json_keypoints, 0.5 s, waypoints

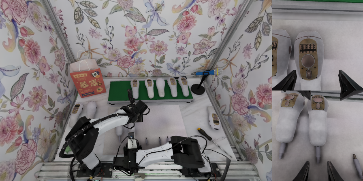R 145 89 45, 82 5 -57, 8 -100 4, 32. L 298 85 87, 50 0 -87, 4 -100 3, 74. Camera -136 62 875, 64 1 -76, 0 -100 -1
{"right": {"points": [45.8, 83.9, 113.0, 142.4, 115.4, 44.1, 146.6, 63.4, 46.0]}, "left": {"points": [238.4, 85.2, 190.8, 300.3, 38.5, 87.9, 296.1, 131.9, 85.6]}}

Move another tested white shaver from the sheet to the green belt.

{"right": {"points": [46.1, 83.2, 115.2, 142.6, 115.7, 46.5, 146.7, 62.9, 47.6]}, "left": {"points": [224.0, 91.9, 194.6, 288.2, 50.1, 91.0, 281.1, 144.0, 91.4]}}
